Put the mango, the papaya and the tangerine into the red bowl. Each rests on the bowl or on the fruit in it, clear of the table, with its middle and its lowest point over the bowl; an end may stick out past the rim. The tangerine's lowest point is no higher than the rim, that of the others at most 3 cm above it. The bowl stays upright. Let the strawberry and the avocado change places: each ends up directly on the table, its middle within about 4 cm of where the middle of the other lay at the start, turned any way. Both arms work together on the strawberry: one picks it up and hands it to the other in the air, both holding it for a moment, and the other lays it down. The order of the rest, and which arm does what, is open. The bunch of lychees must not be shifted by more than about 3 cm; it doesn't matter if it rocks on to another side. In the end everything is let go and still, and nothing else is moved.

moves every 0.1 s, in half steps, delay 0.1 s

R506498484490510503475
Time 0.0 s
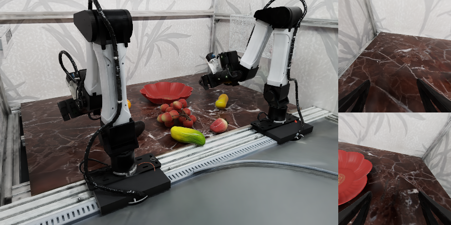C524 R546586547462534586586478547094 L411590465440542569574495567095

R514496467482518503475
R519492456475530507486
R528490455469538508500
R534506458464544505500
R536510464462548504500
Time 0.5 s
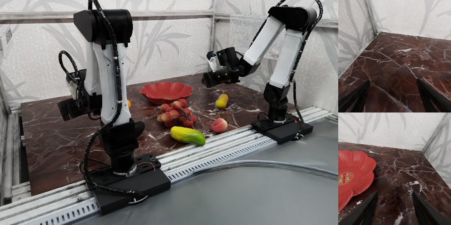C524 R547585539468543584590485542069 L411590465440542569574495567095

R538512463462550504500
R540512463462550504500
R541510460462550504500
R541508460464550503500
R541508458464550503500
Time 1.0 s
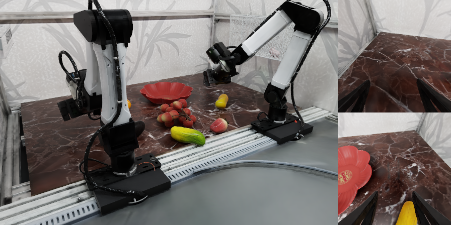C524 R549587532485562577597496522069 L411590465440542569574495567095

R540510456465550501500
R542516456465548499500
R541518452465548499500
R541520450463546500500
R536518447463544501500
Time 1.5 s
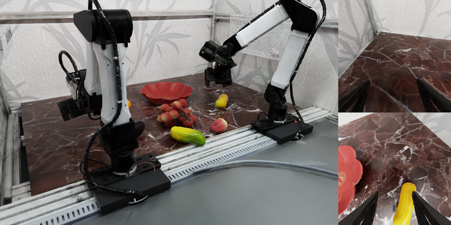C524 R553588525501577564600502496069 L411590465440542569574495567095

R529514459471534499500
R527512460475528498500
R523510463479524497500
R520508466481522497500
R516504473485518498500
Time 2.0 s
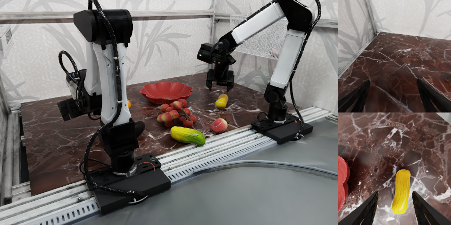C524 R556592518509587549597502478069 L411590465440542569574495567095

R516504475487516497500
R515502477487514497500
R515502477486514495500
R515502477488512495500
R514500482490510494500
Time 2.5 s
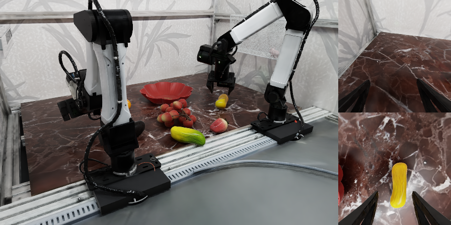C524 R557593514511590541595502469069 L411590465440542569574495567095

R513498486494506493500
R512496491496504493500
R511494493498504494500
R511494495498504494500
R511494495498502492500
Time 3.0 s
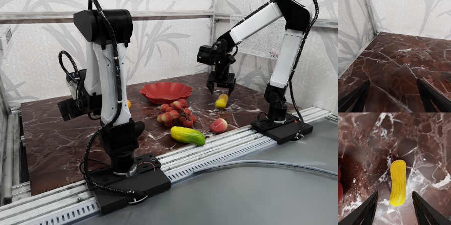C524 R557594513512591540594502467069 L411590465440542569574495567095

R509494496498502494500
R508496498
R506498498
R504500501
hold
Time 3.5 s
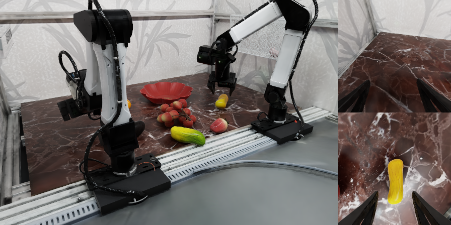C524 R558593512514591538594499466069 L411590465440542569574495567095

hold
hold
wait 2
R502514508
R504530514
R506542515
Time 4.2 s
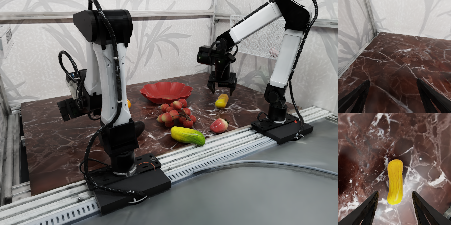C524 R558594513515591538594499466069 L411590465440542569574495567095

R510548514
R509538512
R505532511
R504530509
R508530508
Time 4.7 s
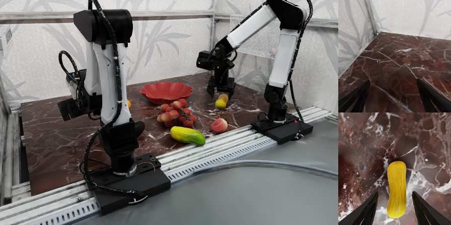C524 R558600515515591539594499466069 L411590465440542569574495567095

R510526506
R510524506
R509524504
R511524501
R511524501
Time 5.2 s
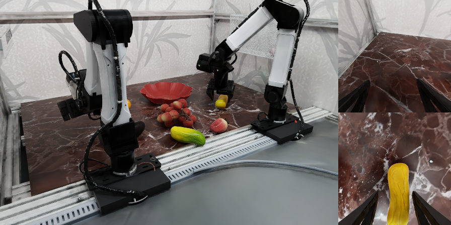C524 R558603517514591539594500466069 L411590465440542569574495567095

R511520501498500499495
R510518499498500499495
R512514497498500499492
R512512497498498499492
R512512497498498499492
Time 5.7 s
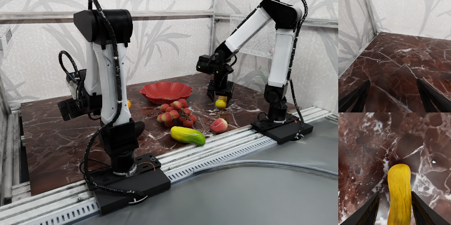C524 R558604517514591539594500466060 L411590465440542569574495567095

R512512497498498499492
R509508496498500499492
R503504497498500501492
R499502498498500501492
R499502498498500501492
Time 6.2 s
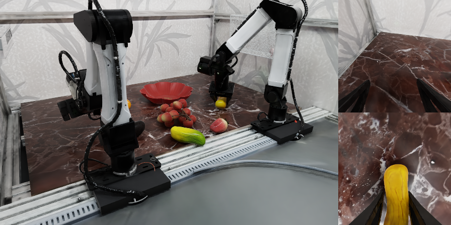C524 R560606517515591539594499466045 L411590465440542569574495567095

R499502498498500501492
R499502498498500501492
R499502498498500501492
R499502498498500501492
R499500498498500501492
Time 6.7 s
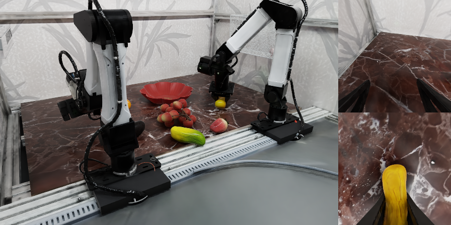C524 R560606517515591539594499466034 L411590465440542569574495567095

R499500498498500501495
R494482500500500500495
R490462501500500500506
R471436508500498500500
R454414514
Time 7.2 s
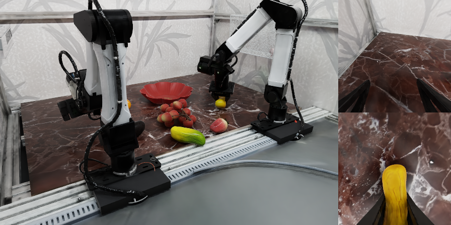C524 R559603517516591537594497466034 L411590465440542569574495567095

R439406518503492503500
R433410514502488499500
R436428509499486496500
R438444508496484493500
R437456511496482493500
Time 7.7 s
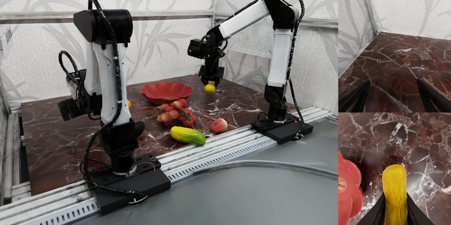C524 R546588522511591540596502471034 L411590465440542569574495567095

R431460512498482494500
R426466516499480496500
R420472517501478496500
R418484520501478498500
R416490520501478498500
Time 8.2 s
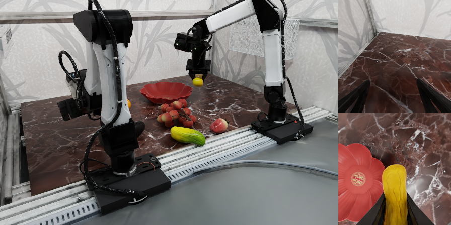C524 R530583527508591540598499483034 L411590465440542569574495567095

R418500520499480498500
R417506522502480499500
R419516521502482499500
R421524521502482501500
R425530520503484503500
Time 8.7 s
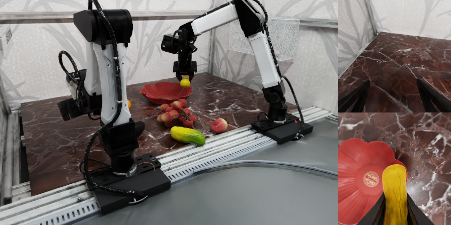C524 R516588532506592539600496493034 L411590465440542569574495567095

R428532519503488505500
R445516512503492505500
R451516511506494507500
R459516509506496507500
R463512508506496507500
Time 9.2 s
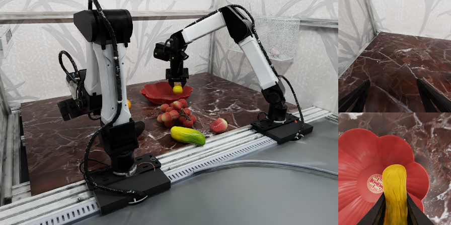C524 R509595534505592538600496497034 L411590465440542569574495567095

R467514509506496507500
R470510506506496507500
R472510505506498507500
R478512504503498505500
R482514501
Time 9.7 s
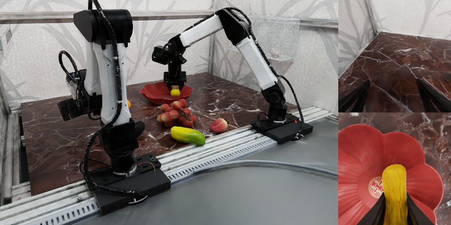C524 R507600535504592539600497498034 L411590465440542569574495567095

R484514500
R485516500
R487520499
R489516499
R489510499
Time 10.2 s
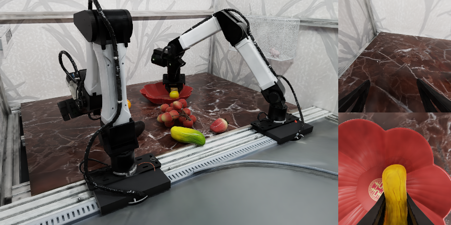C524 R506603536503592539600498498034 L411590465440542569574495567095

R489504499
R491502498
R491502498
R491502498
R493502498
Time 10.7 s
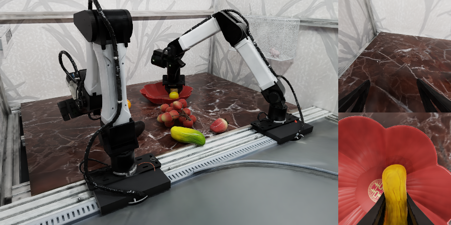C524 R505603536502592540600498498034 L411590465440542569574495567095

R495500497
R495500497
hold
hold
hold
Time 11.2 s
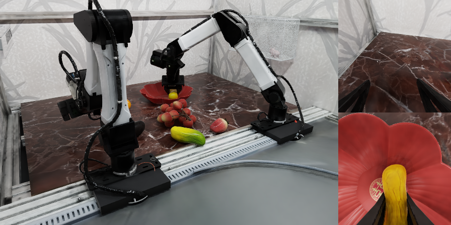C524 R504603535502592540600499499034 L411590465440542569574495567095

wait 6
R501498502502500499523
R501498502502500499523
R501498502502500499514
hold
hold
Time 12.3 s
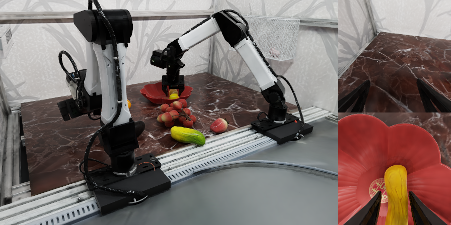C524 R504603536502591540600498499056 L411590465440542569574495567095

hold
R499480496
R498460492
R491430490
R482400488501496504500
R464390483506484507500
R455394472508474506500
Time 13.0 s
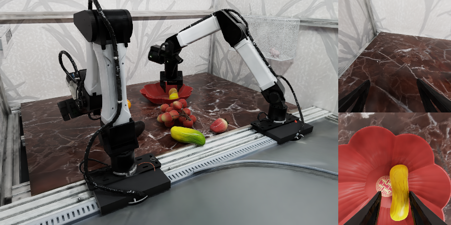C524 R501597535501591541600498501056 L411590465440542569574495567095

R444412461510462506517
R435422457513458509517
R432440454515454510509
R427446457519452516500
R425452460519450518500
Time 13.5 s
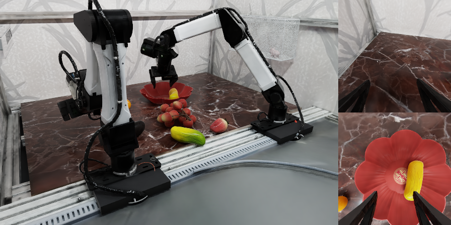C524 R490589526490589544597499525072 L411590465440542569574495567095

R427460459520450520500
R425464460518450520500
R422466456518448522500
R417466454517448525500
R414466448515446525500
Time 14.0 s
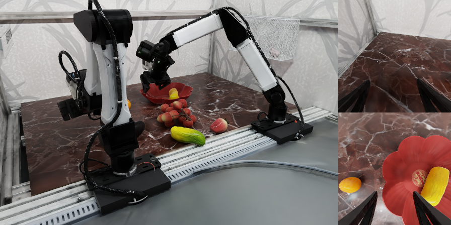C524 R479592517473585546585498553072 L411590465440542569574495567095

R414464448515448527500
R414466448513450527500
R434466464508464523500
R439468466506468521500
R446476469505472519500
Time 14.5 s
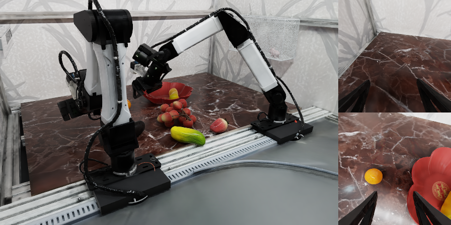C524 R467592507455578542566498575072 L411590465440542569574495567095

R453482471504476515500
R457492470502478514500
R462498473501480512500
R465504476501484510500
R470504479500486508500
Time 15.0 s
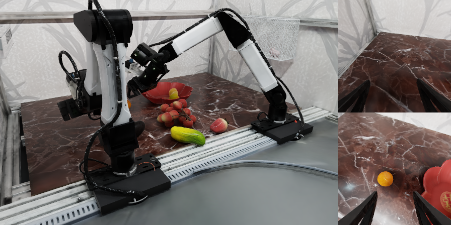C524 R462591504447575540558498581072 L411590465440542569574495567095

R472504479498486509500
R472500479498488509500
R470498481499488511500
R470498479499488511500
R471496483497490511500
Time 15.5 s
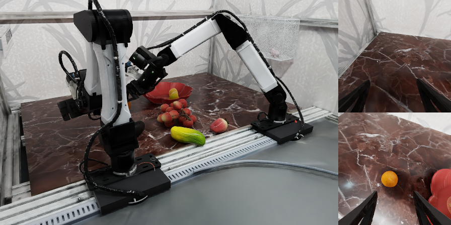C524 R460593501446575538554496584072 L411590465440542569574495567095

R476492488496492509500
R479490491496494509500
R479486491497494511500
R480486493497494511500
R480486493497494511500
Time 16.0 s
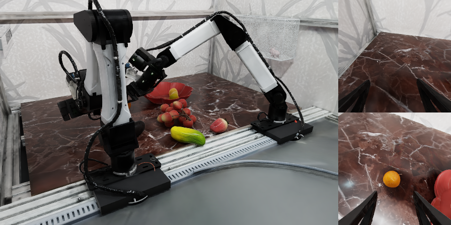C524 R459594500445574538553496585072 L411590465440542569574495567095

R484488494496496509500
R488492495497498505500
R493494498
R496496499
R496496501
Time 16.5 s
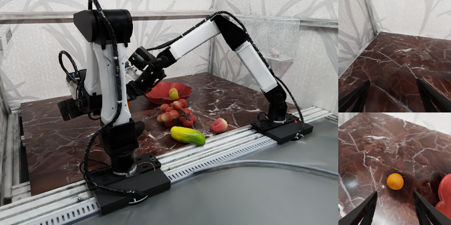C524 R457593499441573535551499586072 L411590465440542569574495567095

R496496501
R498496501
hold
hold
hold
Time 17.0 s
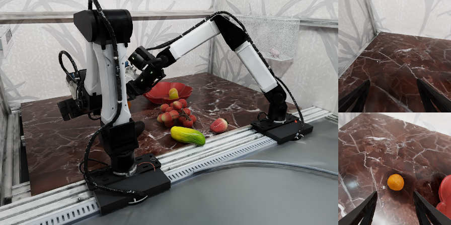C524 R456593499441573535551500586072 L411590465440542569574495567095

R493514506
R484528510
R479540516
R480544518
R485528512
R485516512
